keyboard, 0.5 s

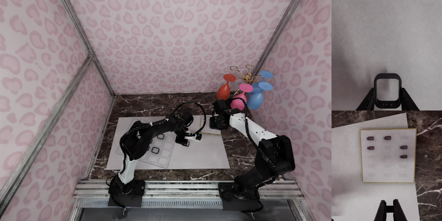R 274 777 454, 1 95 32, 99 4 -15, 12. L 84 836 376, 30 95 -12, -26 -4 -97, 37. Camera 887, -4 79 61, 100 5 0

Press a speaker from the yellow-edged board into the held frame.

R> a1 r4 s18 k9 j2 x12 L> d2 f19 q1 x4
